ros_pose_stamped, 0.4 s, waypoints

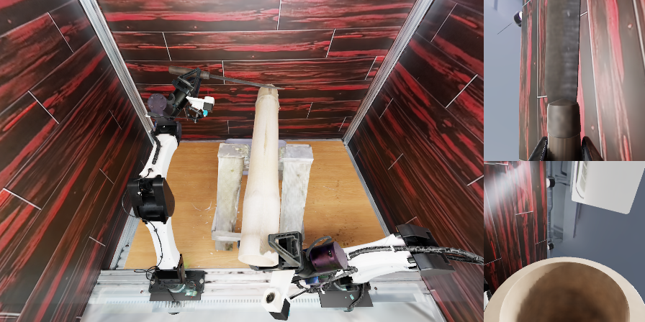R 5 31 461, 7 68 73, -8 -73 68, 76. L 554 206 533, 65 -60 47, 60 4 -80, 25. Camera -118 58 878, 63 0 -78, -1 -100 -1
right_pose: {position: {x: 0.0046, y: 0.0306, z: 0.4611}, orientation: {x: 0.020, y: 0.366, z: 0.929, w: 0.051}}
right_gripper: {position: 0.0761}
left_pose: {position: {x: 0.5542, y: 0.2065, z: 0.5326}, orientation: {x: -0.098, y: 0.508, z: -0.687, w: 0.511}}
left_gripper: {position: 0.0248}

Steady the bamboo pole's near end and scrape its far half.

right_pose: {position: {x: -0.0024, y: 0.0347, z: 0.4593}, orientation: {x: 0.011, y: 0.381, z: 0.924, w: 0.041}}
right_gripper: {position: 0.0703}
left_pose: {position: {x: 0.5344, y: 0.2100, z: 0.5876}, orientation: {x: -0.110, y: 0.518, z: -0.680, w: 0.507}}
left_gripper: {position: 0.0000}
